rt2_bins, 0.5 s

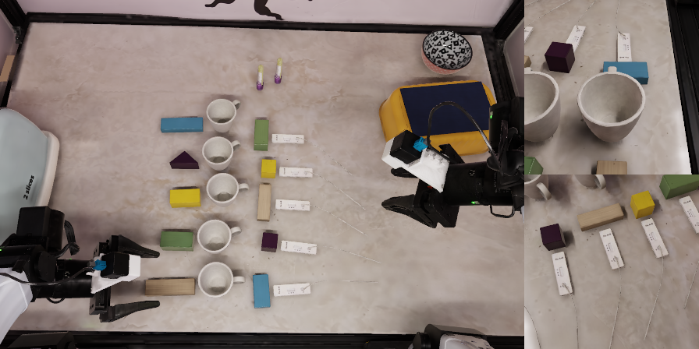R 242 -226 225, 25 62 -74, 92 -38 0, 50. L 132 159 110, 6 -90 -43, -100 -6 -1, 71. Camera -5 3 852, 40 -4 -92, -2 -100 3

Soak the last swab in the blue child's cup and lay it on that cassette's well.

1 128 128 128 128 128 128 106 128 128 128 128 128 128 42
